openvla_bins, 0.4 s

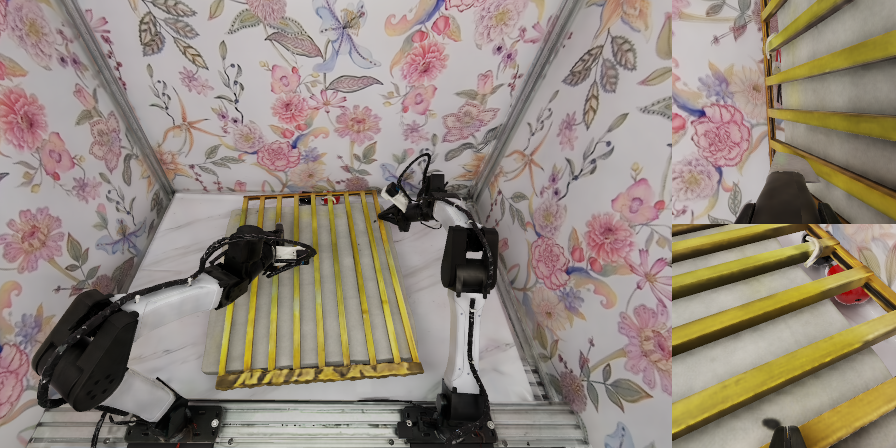R 149 -25 1011, -82 9 57, 36 -70 62, 0. L -152 39 850, 29 -37 88, -2 92 39, 33. Camera 842, 1 -66 -75

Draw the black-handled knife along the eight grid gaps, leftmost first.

128 128 128 128 127 127 0 125 127 135 125 125 128 0
